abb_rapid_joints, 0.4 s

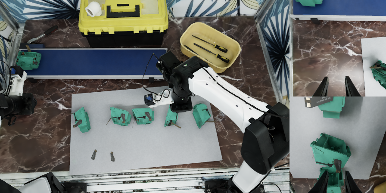R joints 34 105 84 -69 2 -60, 283 -115 110, 0 -2 -100, 100 7 -1, 29. L joints 23 75 56 -48 10 20, 288 393 143, 42 -1 -91, 0 -100 1, 31. Camera -4 6 871, 39 -1 -92, -2 -100 0
T_ROB_R: MoveAbsJ [34.0,105.3,83.8,-68.9,1.8,-60.3], vmax, fine, tool0;
T_ROB_R: g_MoveTo 28.7;
T_ROB_L: MoveAbsJ [23.0,74.9,56.3,-47.7,9.7,20.2], vmax, fine, tool0;
T_ROB_L: g_MoveTo 30.6;

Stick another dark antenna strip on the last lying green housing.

T_ROB_R: MoveAbsJ [43.1,106.1,84.7,-69.1,1.6,-30.8], vmax, fine, tool0;
T_ROB_R: g_MoveTo 29.3;
T_ROB_L: g_MoveTo 31.0;
